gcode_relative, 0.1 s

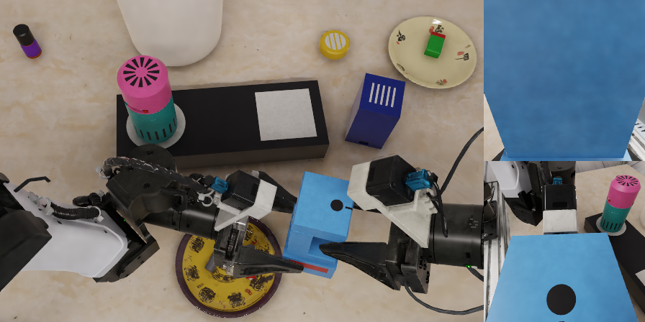R 161 -112 243, 23 86 -46, 96 -28 -4, 52. L 170 -78 164, -26 -97 -1, -97 26 2, 64. Camera 3 -2 745, 41 -2 -91, -1 -100 2

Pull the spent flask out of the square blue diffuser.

T1 G91 G1 X0.0 Y0.0 Z0.0 A0.0 B0.0 C0.0 S52.4
T2 G91 G1 X0.0 Y0.0 Z0.0 A0.0 B0.0 C0.0 S23.4
